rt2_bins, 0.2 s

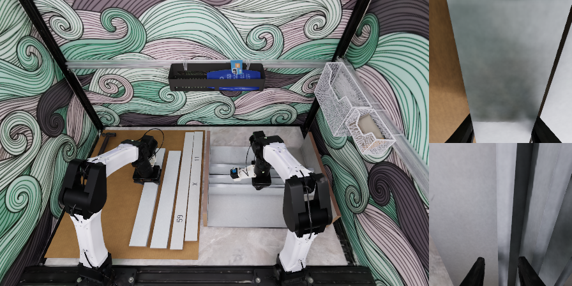R 326 -242 105, 0 0 -100, 100 -1 0, 38. L 369 213 38, 1 -1 -100, -2 -100 1, 61. Camera -127 -75 895, 65 1 -76, 0 -100 -1

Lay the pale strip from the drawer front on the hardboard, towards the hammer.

0 128 128 118 128 128 128 152 128 128 121 128 130 129 132
